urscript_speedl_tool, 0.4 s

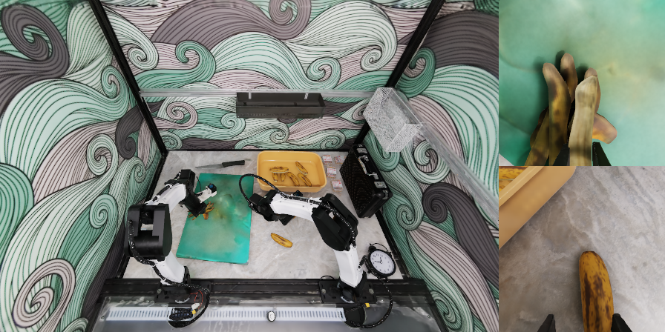R 187 830 445, 58 68 44, 57 5 -82, 40. L -216 840 448, 19 97 14, 69 -4 -72, 15. Camera 892, 0 76 65, 100 0 0

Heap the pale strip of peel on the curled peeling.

speedl(in_tool([-0.001, 0.001, 0.001, -0.01, -0.01, -0.01]), a=5) # right
rq_move(146) # right
speedl(in_tool([0.000, 0.000, -0.003, 0.00, 0.00, 0.01]), a=5) # left
rq_move(178) # left
